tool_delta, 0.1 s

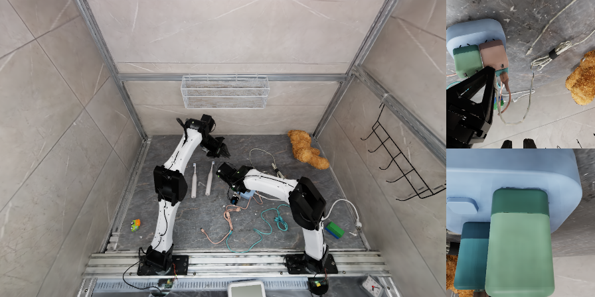R 118 793 474, 32 75 58, -87 -1 49, 23. L 24 680 536, 68 73 -6, 41 -31 86, 10. Camera 886, 0 76 65, 100 -1 0

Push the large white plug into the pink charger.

R498500498499501501506 L500500500500500500499
